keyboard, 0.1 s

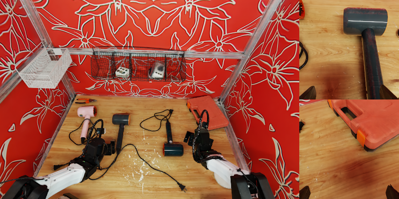R 288 786 442, 18 61 77, 95 10 -31, 96. L -226 792 411, 7 55 83, 100 -6 -4, 79. Camera 876, 1 73 68, 100 -2 0

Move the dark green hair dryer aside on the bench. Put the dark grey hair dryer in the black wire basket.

R> a7 r3 s2 k3 e4 j4 L> d10 f3 s6 k2 e1 x12
